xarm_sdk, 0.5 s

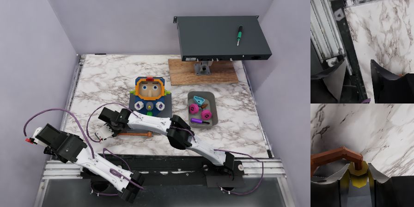R 242 236 25, 23 37 -90, 66 62 43, 30. L 70 416 178, 31 56 -77, 95 -26 18, 44. Camera -164 42 956, 49 -1 -87, -1 -100 1
right.set_servo_cartesian([241.9, 236.4, 25.4, 154.7, -5.5, 136.0])
right.set_gripper_position(286)
left.set_servo_cartesian([69.8, 416.1, 178.0, 166.4, -37.9, 82.8])
left.set_gripper_position(417)

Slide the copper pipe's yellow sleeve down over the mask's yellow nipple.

right.set_servo_cartesian([237.7, 220.2, 96.4, 140.3, -20.3, 140.2])
right.set_gripper_position(184)
left.set_servo_cartesian([69.8, 416.1, 177.9, 166.4, -37.9, 82.9])
left.set_gripper_position(414)
